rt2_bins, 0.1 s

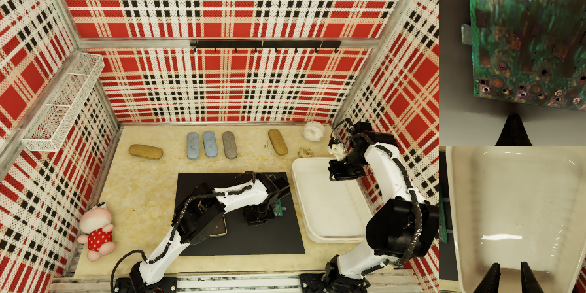R 314 -361 174, 16 2 -99, 9 -100 0, 20. L 213 -81 18, -7 -2 -100, 14 -99 1, 1. Camera -128 80 895, 64 -3 -77, -2 -100 1

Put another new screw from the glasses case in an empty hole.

0 128 128 128 128 128 128 200 128 127 134 126 124 127 255
